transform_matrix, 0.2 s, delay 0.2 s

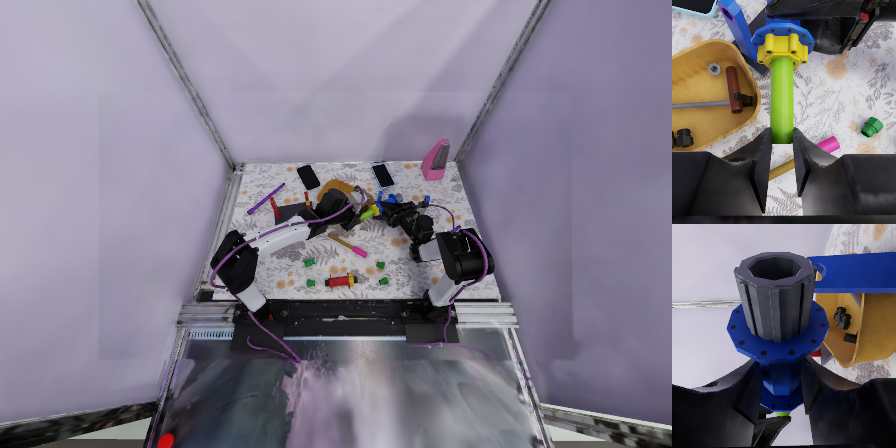R 377 -155 161, 88 47 -3, -2 -2 -100, 34. L 314 -52 169, 45 -73 -52, -85 -52 -2, 21. Camera -174 11 958, 51 2 -86, 1 -100 -2
right matrix: 0.466 -0.022 0.884 0.377 -0.885 -0.016 0.466 -0.155 0.004 -1.000 -0.027 0.161; gripper: 0.034
left matrix: 0.259 -0.854 0.452 0.314 -0.449 -0.520 -0.726 -0.052 0.855 -0.015 -0.518 0.169; gripper: 0.021

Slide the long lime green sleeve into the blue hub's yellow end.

right matrix: 0.491 -0.021 0.871 0.375 -0.871 -0.019 0.491 -0.152 0.007 -1.000 -0.028 0.161; gripper: 0.000
left matrix: 0.258 -0.855 0.449 0.321 -0.447 -0.518 -0.729 -0.065 0.857 -0.012 -0.516 0.169; gripper: 0.000
